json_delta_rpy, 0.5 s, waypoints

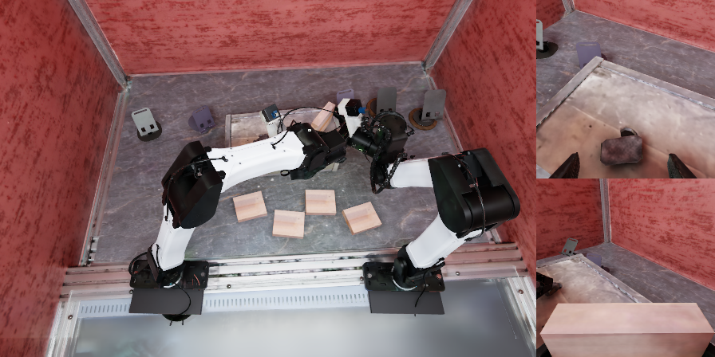R 376 -100 182, 58 81 -7, 81 -58 1, 86. L 322 50 180, 73 47 -49, 54 -84 0, 65. Camera -138 35 845, 46 2 -89, 1 -100 -1

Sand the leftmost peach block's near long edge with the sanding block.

{"right": {"rotation": {"roll": -0.2, "pitch": 0.9, "yaw": 0.1}, "grip": 0.48}, "left": {"position": {"x": 11.9, "y": 10.1, "z": -16.0}, "rotation": {"roll": -0.3, "pitch": 0.1, "yaw": 0.8}, "grip": 0.67}}
